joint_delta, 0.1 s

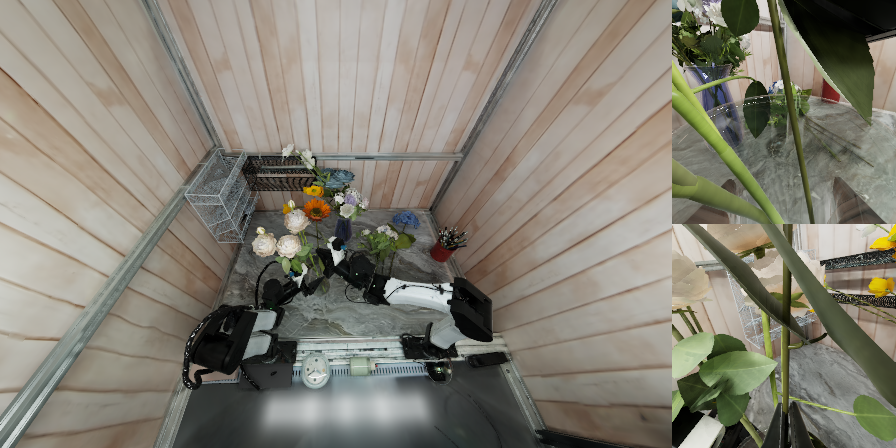R joints 61 90 54 37 11 8, 270 109 290, 64 77 -1, 76 -64 -15, 3. L joints -15 76 3 73 40 0, 251 126 165, 57 -82 0, -82 -57 0, 67. Camera -110 63 897, 64 -2 -77, -3 -100 1

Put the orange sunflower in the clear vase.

R501528490539501513497 L500500500500500500459
